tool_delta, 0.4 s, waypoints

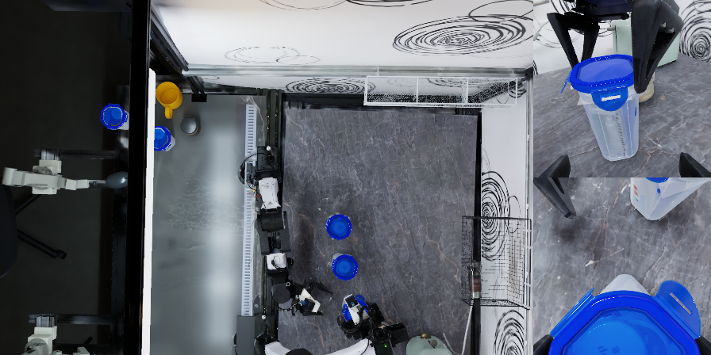R 280 1875 -422, -20 93 30, 87 2 50, 93. L 175 1898 -395, 91 12 -39, -40 9 -91, 81. Camera 2016, -1 100 2, 100 1 0

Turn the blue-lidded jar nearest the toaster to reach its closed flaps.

R510498474492498497501 L500501501501500499499
